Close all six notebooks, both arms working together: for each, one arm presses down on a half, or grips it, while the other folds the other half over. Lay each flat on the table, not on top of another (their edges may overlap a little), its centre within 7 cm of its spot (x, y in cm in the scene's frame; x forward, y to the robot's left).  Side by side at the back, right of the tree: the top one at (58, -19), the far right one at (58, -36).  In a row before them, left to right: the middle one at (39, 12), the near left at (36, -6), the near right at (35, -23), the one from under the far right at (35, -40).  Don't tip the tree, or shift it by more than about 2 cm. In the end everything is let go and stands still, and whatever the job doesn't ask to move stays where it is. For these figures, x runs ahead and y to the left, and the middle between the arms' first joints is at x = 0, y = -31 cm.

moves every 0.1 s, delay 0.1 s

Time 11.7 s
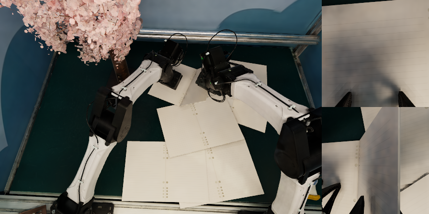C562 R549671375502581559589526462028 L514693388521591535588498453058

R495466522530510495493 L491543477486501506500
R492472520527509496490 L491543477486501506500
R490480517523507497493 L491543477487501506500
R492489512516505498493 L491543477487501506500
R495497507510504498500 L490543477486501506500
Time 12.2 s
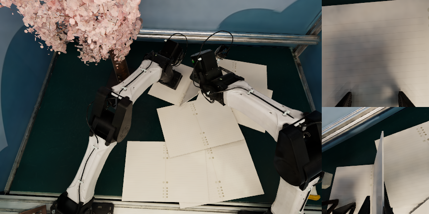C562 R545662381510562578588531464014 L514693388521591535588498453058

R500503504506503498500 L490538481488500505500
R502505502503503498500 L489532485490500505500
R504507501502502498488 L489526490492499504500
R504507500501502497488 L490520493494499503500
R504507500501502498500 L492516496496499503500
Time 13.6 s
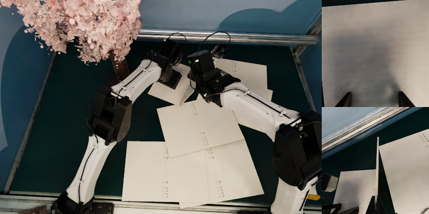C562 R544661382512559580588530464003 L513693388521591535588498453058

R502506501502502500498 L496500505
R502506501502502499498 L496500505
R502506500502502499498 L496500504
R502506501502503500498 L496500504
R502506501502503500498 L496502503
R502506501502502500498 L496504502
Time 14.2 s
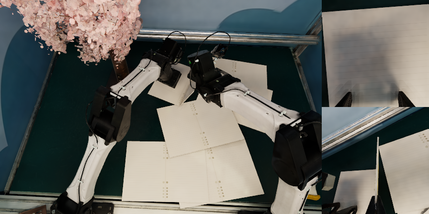C562 R544661382512559580588530464003 L513691390521590537589499454058

R502506501502502500498 L496506499
R502506500502502499498 L498506498
R502506501502502500498 L499503498
R502506501502502500498
R502506501502503499498
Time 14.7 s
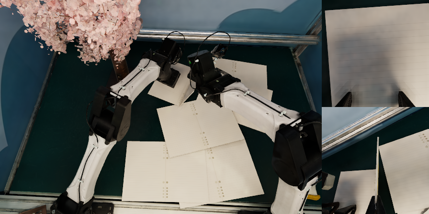C562 R544661382512559580588530464003 L512693390520591536589499454058

R502506501502502500498
R502505501502502500498 L497485501
R502503501502502500498 L494471502
R502502501502502500498 L492463503
R497500502500497500498 L496464505507499496495
R492498503498492500498 L501473503512498494495
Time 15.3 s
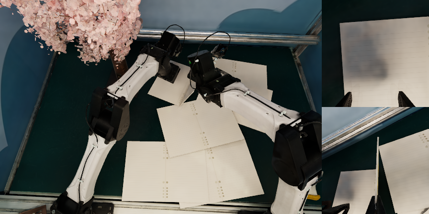C562 R544661382512559580588530464003 L510684393520590539589500455056

R487497508498487500498 L500474499517499491493
R482495512498483500498 L501456507526498487495
R484494516499483500499 L500441513533498484492
R486492517500484500499 L499433517537497482495
R487490517501485500499 L494437515538497482492
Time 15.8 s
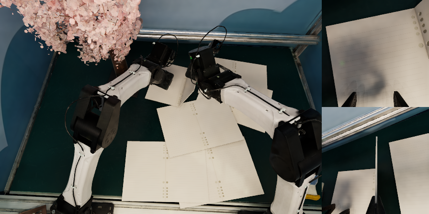C562 R539661386499563578593529478002 L506685386525583550589500455044

R487489517502486500499 L491443511537497483495
R487488519503486501499 L490452504536497483490
R487487521503487501499 L490456499536498483493
R489487521504489502499 L490465493535498484490
R492487519504492502499 L491470492532498485494
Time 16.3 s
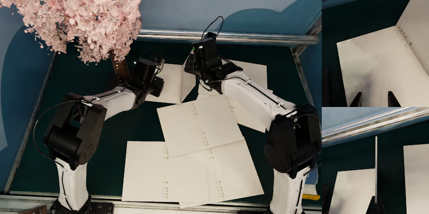C562 R535661392487564575595529492002 L499684381533561572591500458030

R494487514504494502499 L496466498527499487500
R497487512505497502499 L499466502520499490500
R499487510505499502499 L501468504515499492500
R500486510505501502499 L499479500510499494500
R500486510505501503499 L497488496506499496500
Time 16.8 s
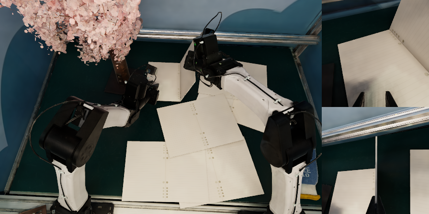C562 R534661394484565575596529496002 L497684378536548580591500458027

R501486510505501503499 L497491495504499497500
R501486510506501503499 L498491496504499497500
R501489510506501503499 L498489498504499497500
R501492509506502502499 L499487499505499496500
R501495509506502502499 L500486500505499496500
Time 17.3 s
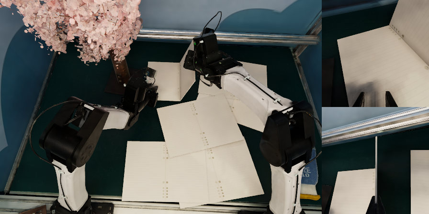C562 R534661394483565575596529496002 L496686377536549579591500458027

R501498509506502502499 L500486500505499496500
R502498509505502502499 L500486500504499497500
R502497508505502502499 L500487499504500497500
R502497507505502502499 L500487500504500497500
R502497507504501502499 L500487500504500497500
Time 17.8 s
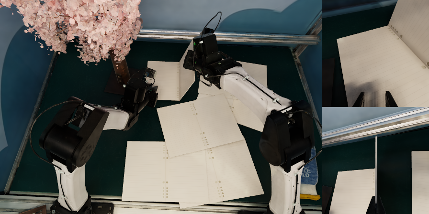C562 R534661395483564575595530496002 L496686376536548580591500459027

R503497507504501502499 L501486502504500498500
R503497507504501502499 L501489502503500498500
R503497506504501502499 L501494501
R502496505503501501499
R501495503 L500503499
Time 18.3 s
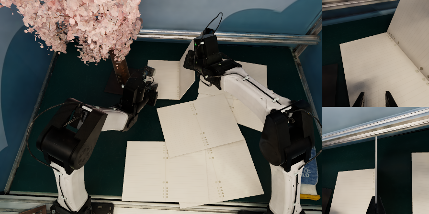C562 R534662396483562577595531496002 L496682377537544582591499459027

R500495502 L500503499
R500496501 L500503499
R500496501 L500503499
R500497501 L500503499
R500497501 L500503499
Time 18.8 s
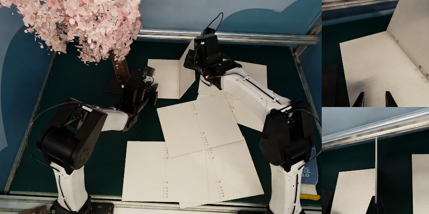C562 R534661397483561577595531496002 L496682377537544582591499459027

R500497501 L500503499
R500497501 L500503499
R500497501 L499503499
R500497501 L499503499
R500497500 L500503499
R500497500 L500502500
R500497500 L499502500
R499498500
R499498500
R499498500
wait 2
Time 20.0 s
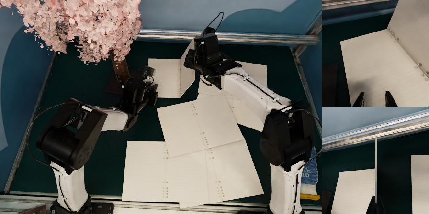C562 R535661397483561578595531496002 L496682377537544582591499459027

R499505499 L500515500
R499510499 L500529500
R499513499 L500537499499500501500
R499516499 L499539498
R500518499 L498532494496500502500
R500518498 L497530491494500503500
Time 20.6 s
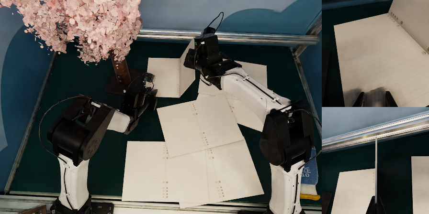C562 R535662397484560578595531496002 L495692377536546581591499460027

R499514498499500500514 L497528490493501503500
R500513497499500500510 L497526490493501503500
R489515497499499501510 L497526490493500503500
R480519495 L496526490493500504500
R471519495497500500507 L496526490493500504500
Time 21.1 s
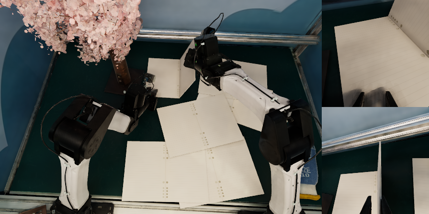C562 R534661398483558580595532496014 L495692377537546581591499460027

R462517495497499501506 L497526490493500503500
R458520493495499501513 L497526490493500503500
R462525492494500500511 L497525490493501503500
R469526493493501500515 L499511496497500502500
R475525493493502499510 L501497501501500500500
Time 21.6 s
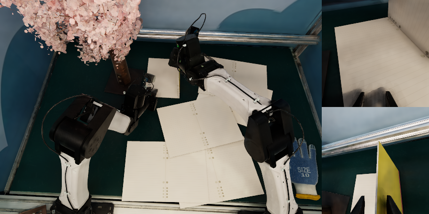C562 R518661399480555581593536499032 L495692377537545582591499460027

R486523494494502499505 L501495502
R490522494494502498509 L494483502
R492523494494501498509 L486471501
R490523495495501498505 L478459501
R493524495495501498500 L481456503
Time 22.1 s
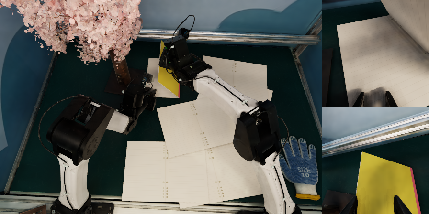C562 R511662400479555581593538498047 L491691376534549580592499461027

R489528493495500498505 L488462490500501501500
R486530493495500499505 L493475475495501502500
R487527494495500499500 L495483473494501502500
R488527495496500499500 L494484470490501504500
R490526495496500499500 L493482468487500505500
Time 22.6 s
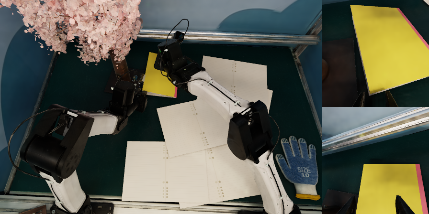C562 R506667399479556580592538498052 L484686368531558576593499463027

R493523495496501499500 L495482474489500504500
R491511496496501498500 L493486472487500505500
R488499496497501498500 L493493469484500506500
R491499495497500498500 L492495466481500507500
R497508492495500497500 L493489471484499506500
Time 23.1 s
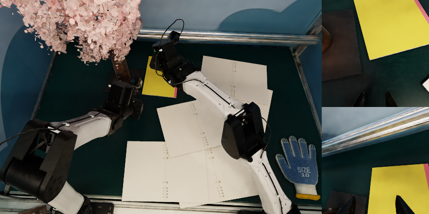C562 R501663401478553582591541498052 L479687355525576560593498464027

R502522492493500496500 L496484481489499505500
R504524493493500496500 L496484485491499504500
R502520494495500496500 L497484488493499503500
R501519495495500497500 L498482491495499502500
R502518495496500497500 L500480495498499502500
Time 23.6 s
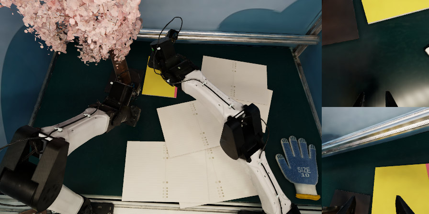C562 R501665399479556580592539497052 L476689346518588544593499464027

R502515497497500498500 L501479498500499501500
R501509498 L502478502
R501506498 L504475507505500499500
R500505498 L506471512507500498500
R500503499 L507469516508500497500
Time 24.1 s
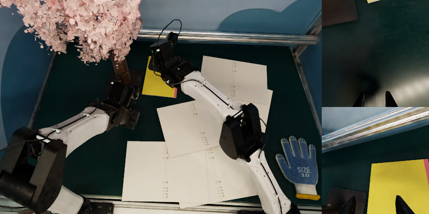C562 R502669398480559578593537496052 L474690342515591538594499465027

L507470516509500497500
R499498500 L507472514508500497500
R499498500 L507475512508500498500
R499498500 L507475512508500498500
R499495501 L506475513508500498500
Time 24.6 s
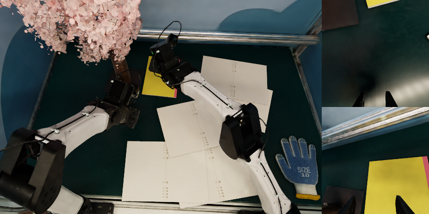C562 R502670398480560578593537496052 L475688343516591538594499465027

R499495501 L506475513508500498500
R499495501 L506478512507500498500
R499496501 L504486508505500498500
R499496500 L501496503
R499497500
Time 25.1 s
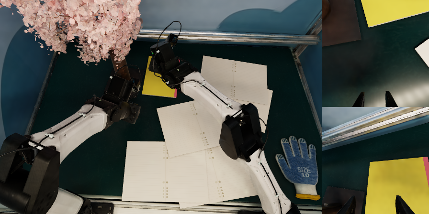C562 R502669398480559578593537496052 L476682346518588545593499464027

R499497500
R499497500
R499497500
R500497500
R500497500 L500502499
R500497500 L500502498
R500497500 L500502498
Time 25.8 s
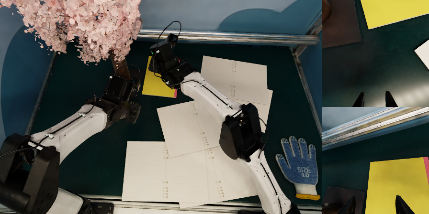C562 R502669398480559578593537496052 L477681346518587545593499464027

R500497500 L500503498
R500497500 L500503497
R500497500 L500503498
R500498500 L500502498
R500498500
R500498500
